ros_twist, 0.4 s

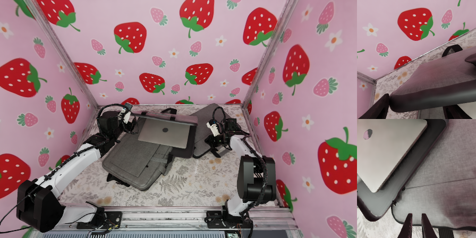R 376 -241 98, 41 53 -74, 45 -82 -35, 15. L 434 189 265, 92 -10 -37, -26 -88 -41, 71. Camera -92 -88 879, 63 1 -78, 0 -100 -2

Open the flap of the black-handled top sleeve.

right_twist: {linear: {x: -0.004, y: 0.007, z: 0.010}, angular: {x: 0.05, y: 0.13, z: -0.40}}
right_gripper: {position: 0.015}
left_twist: {linear: {x: 0.080, y: -0.007, z: 0.060}, angular: {x: -0.02, y: -0.12, z: 0.00}}
left_gripper: {position: 0.070}
